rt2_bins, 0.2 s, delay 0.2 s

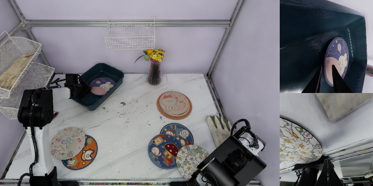R 67 -424 44, -21 13 -97, -50 -87 -1, 0. L 568 260 33, 68 -24 -69, 40 -66 63, 23. Camera -129 -74 824, 64 1 -76, 0 -100 0

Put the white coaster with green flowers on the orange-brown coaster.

0 128 128 128 128 128 128 255 130 128 138 129 125 128 193
